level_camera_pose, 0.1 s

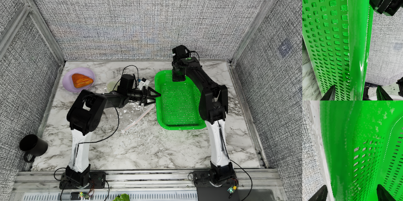R 165 808 685, -3 86 50, 4 50 -86, 66. L 46 798 501, 97 26 2, 26 -97 1, 56. Camera 894, 2 85 52, 100 -2 0
R541702421497586550504550414066 L511699375597526502526403501056

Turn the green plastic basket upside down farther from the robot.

R542703421497587549504549413066 L511700377596526505526404502055
